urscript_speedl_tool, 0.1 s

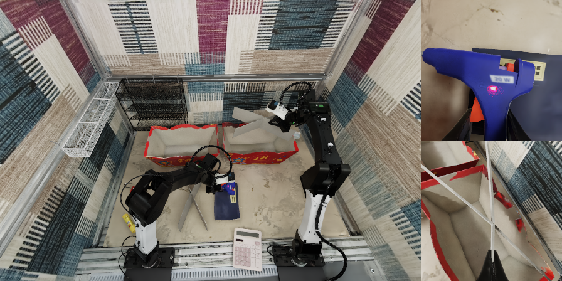R 287 619 623, -55 69 47, 48 -20 85, 2. L 42 854 405, 53 84 8, 6 5 -100, 39. Camera 903, -1 77 64, 100 1 0

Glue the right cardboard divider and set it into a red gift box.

speedl(in_tool([-0.007, 0.004, 0.000, 0.01, -0.03, -0.04]), a=5) # right
rq_move(255) # right
speedl(in_tool([-0.005, -0.001, 0.008, 0.00, 0.00, 0.00]), a=5) # left
rq_move(255) # left
